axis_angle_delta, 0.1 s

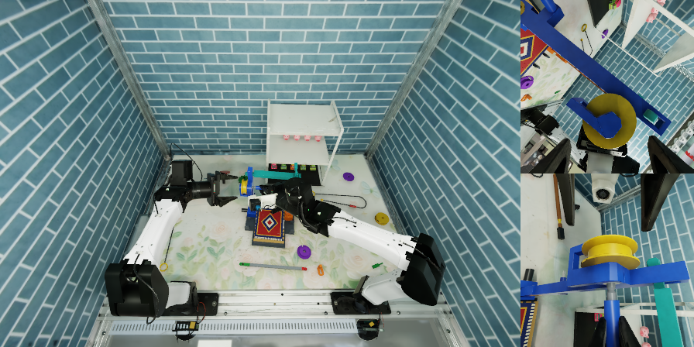R 317 43 267, 68 64 -35, 50 -5 87, 13. L 316 144 276, 30 -90 -32, 65 -5 76, 70. Camera -122 58 892, 63 -1 -78, -1 -100 0

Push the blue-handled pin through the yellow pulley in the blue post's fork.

right gripper: 0.0
left position: -0.1 0.0 0.2; rotation: 0.15 -0.85 0.51 0.6; gripper: 7.0
